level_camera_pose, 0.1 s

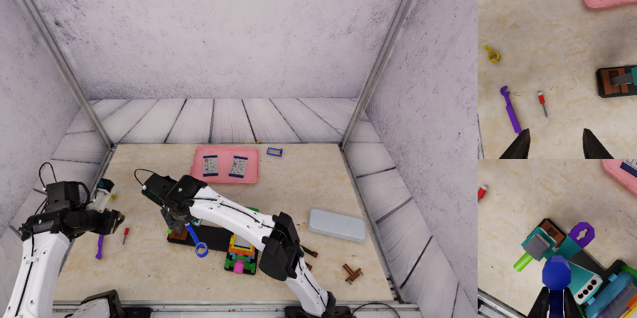R -178 705 387, -18 92 34, 84 -3 54, 12. L -392 700 380, 15 82 55, 97 0 -25, 49. Camera 892, 0 75 66, 100 0 0
R455676347482592534584497554012 L402675345515582555597500475049

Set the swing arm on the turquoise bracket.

R455678347481592534584498554011 L402675345515582555597500475048
